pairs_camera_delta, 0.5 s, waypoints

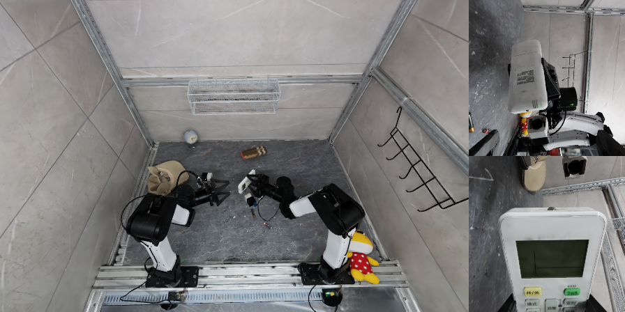R 72 118 910, -80 -34 49, -6 -77 -63, 54. L -35 147 843, 94 -27 22, -1 -65 -76, 91. Camera 907, -1 -63 -78

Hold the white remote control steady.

R: position x=-6 y=-17 z=-26 rotation rx=+10.3 ry=-3.2 rz=-0.2 grip=-11 | L: position x=+0 y=+2 z=+1 rotation rx=-0.4 ry=-0.1 rz=+0.1 grip=+1
